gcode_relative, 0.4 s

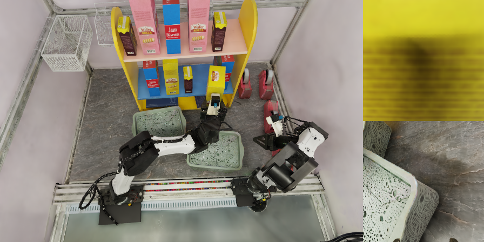R 175 -328 145, 45 66 -60, 34 -75 -57, 40. L 331 -136 255, 98 -18 1, -18 -98 1, 57. Camera -155 24 992, 47 -2 -88, -7 -100 -2

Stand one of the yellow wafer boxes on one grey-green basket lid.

T1 G91 G1 X0.0 Y0.0 Z0.0 A0.0 B0.0 C0.0 S40.0
T2 G91 G1 X-11.7 Y-23.8 Z-8.1 A0.2 B0.2 C-16.3 S45.6
